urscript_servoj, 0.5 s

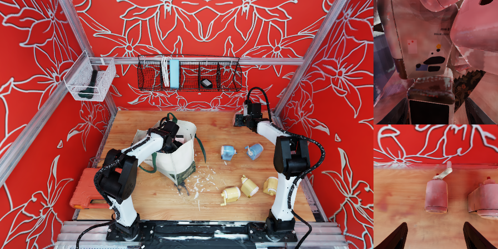R joints 4 121 90 -11 3 2, 575 -272 116, 75 1 -66, 1 -100 0, 71. L joints -22 101 72 -46 21 -75, 320 96 90, 8 -42 -90, 74 -58 34, 72. Camera -135 67 880, 65 0 -76, 0 -100 0
servoj([0.0718, 2.1080, 1.5703, -0.1894, 0.0555, 0.0400]) # right
rq_move(57) # right
servoj([-0.3864, 1.7692, 1.2641, -0.7991, 0.3634, -1.3044]) # left
rq_move(56) # left

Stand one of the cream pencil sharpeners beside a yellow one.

rq_move(54) # right
servoj([-0.3973, 1.7853, 1.2592, -0.7899, 0.3596, -1.3092]) # left
rq_move(69) # left
